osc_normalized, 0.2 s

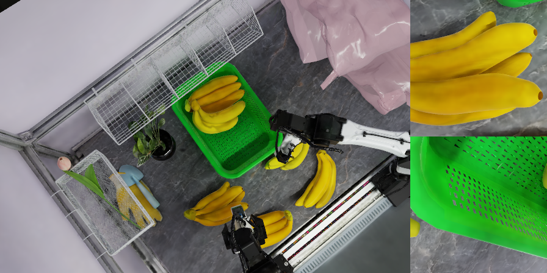R 374 -49 180, 40 9 -91, 77 51 39, 86. L 219 258 191, 54 -18 -82, -35 -94 -2, 83. Camera 336 292 1587, 12 -9 -99, -62 -78 0

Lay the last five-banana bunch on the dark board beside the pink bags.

[0.098, 0.091, -0.072, -0.038, -0.129, -0.107, -0.89, 0.002, 0.004, 0.001, -0.007, -0.006, -0.010, -0.85]
